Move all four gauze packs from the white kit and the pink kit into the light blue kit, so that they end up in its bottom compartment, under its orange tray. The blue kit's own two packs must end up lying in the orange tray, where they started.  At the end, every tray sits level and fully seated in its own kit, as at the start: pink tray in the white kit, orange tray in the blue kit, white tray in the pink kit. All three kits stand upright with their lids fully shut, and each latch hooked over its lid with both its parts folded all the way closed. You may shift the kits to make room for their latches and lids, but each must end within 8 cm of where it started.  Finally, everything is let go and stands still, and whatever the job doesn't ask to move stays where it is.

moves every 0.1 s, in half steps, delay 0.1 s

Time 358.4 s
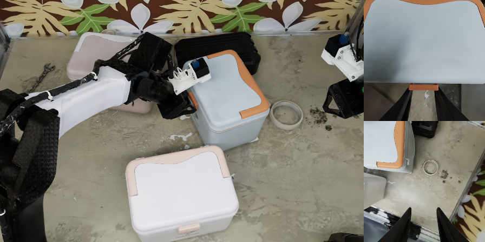C557 R582640350484593532591501542049 L509670373560576523537499407042

L508504497
L506504499
L502504496
L501504497
L501504497
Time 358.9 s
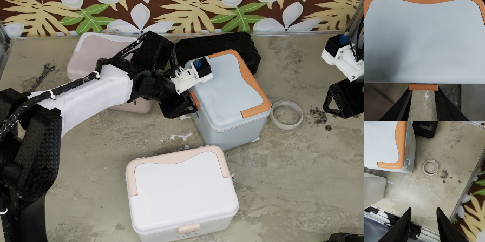C557 R582640350484593532591501542049 L509670373560577523537499407042

L501504497
L501504497
L501504497
L501504497
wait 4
L501502497500500500518
L501502497500500500518
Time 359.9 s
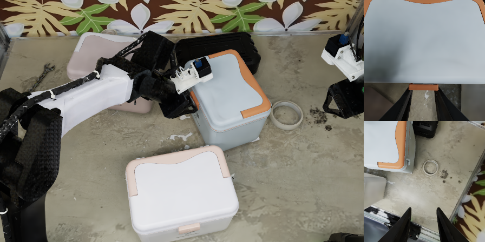C557 R582640350484593532591501542049 L509670372559578522537499407046

L500500500500500500513
L495474515507498493500
L496460521511498491500
L501460521511498491500
L502462518512498493500
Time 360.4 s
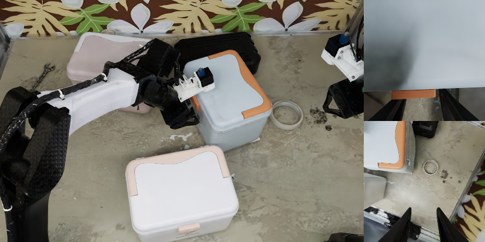C557 R582640350484593532591501542049 L510675369557580517535495407059

L502464518512498493500
L489448509510498494500
L477436500509498495500
L462432488
L455440476
